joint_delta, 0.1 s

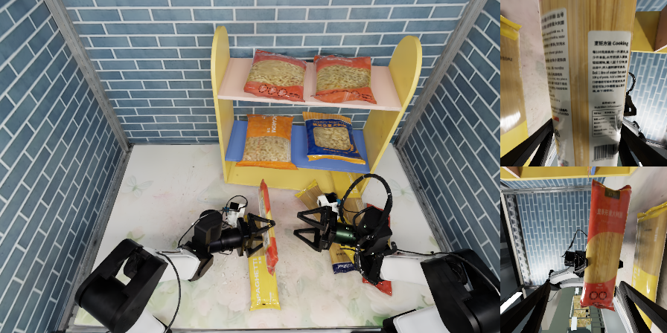R joints 15 84 20 64 -60 90, 263 -79 180, 25 97 -1, -2 0 -100, 91. L joints -32 91 28 49 41 -85, 266 9 135, 27 -94 -20, 13 -17 98, 79. Camera -114 59 882, 64 0 -77, -1 -100 -1

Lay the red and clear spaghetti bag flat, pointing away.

R499504503499502499501 L472502483658484436489
